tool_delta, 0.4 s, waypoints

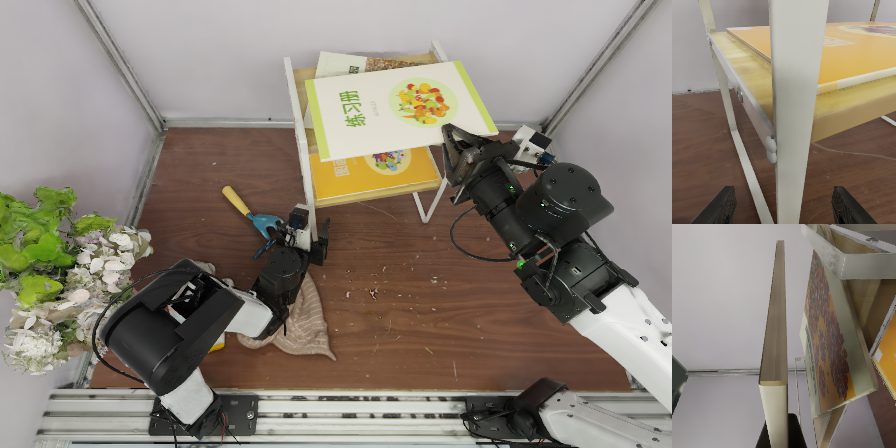R 169 379 355, -40 1 92, 1 100 0, 5. L -46 669 370, 28 16 95, 96 1 -28, 59. Camera 769, 1 88 47, 100 -1 0

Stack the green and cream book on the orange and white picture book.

R492539500506499500495 L500502500500500500483
